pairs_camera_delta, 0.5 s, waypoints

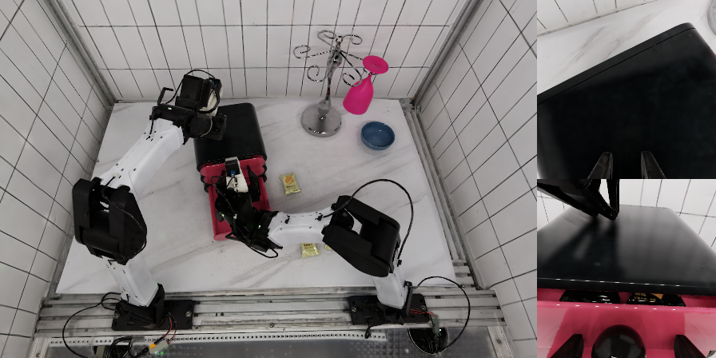R -90 -17 863, -17 -73 66, 98 -19 5, 65. L -149 -152 879, 17 -13 98, 96 25 -13, 22. Camera 884, 1 -50 -86

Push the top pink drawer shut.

R: position x=-8 y=-13 z=-7 rotation rx=+0.8 ry=-3.2 rz=-0.1 grip=+1 | L: position x=-1 y=+16 z=+17 rotation rx=-3.5 ry=-0.9 rz=+0.6 grip=-1
